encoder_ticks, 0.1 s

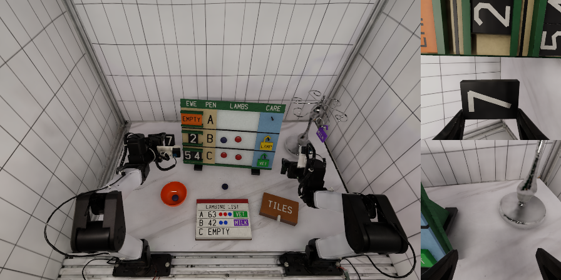R joints -1 83 23 37 1 2, 385 -317 111, 91 -4 -41, -6 -100 -4, 94. L joints 1 85 46 16 19 90, 440 260 192, 87 -31 -38, -40 -1 -92, 59. Camera -142 57 885, 65 0 -76, 0 -100 -1
2031,2996,2315,2463,2057,2075,94,2063,3010,2568,2229,2265,3072,59

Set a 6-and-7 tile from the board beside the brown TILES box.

2031,2996,2315,2463,2057,2075,94,1912,2910,2570,1942,2184,2985,48
